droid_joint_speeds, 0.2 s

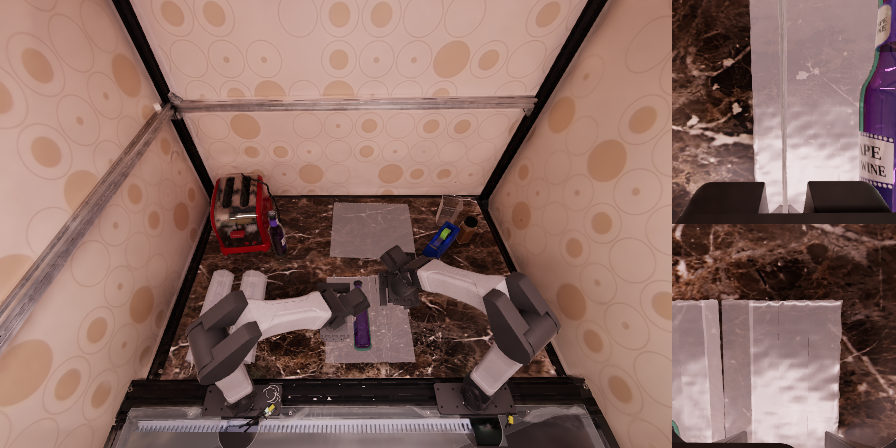R joints 34 97 57 -36 4 33, 246 -127 17, 24 7 -97, 0 -100 -7, 66. L joints -59 95 55 -41 -13 -57, 149 63 16, 27 -1 -96, -1 -100 1, 3. Camera -125 62 876, 64 -1 -77, -1 -100 0

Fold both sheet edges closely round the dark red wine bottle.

[0.03, 0.02, 0.01, 0.03, 0.01, 0.06, 0.09, 0.00, 0.00, 0.00, 0.00, 0.00, 0.00, 1.00]
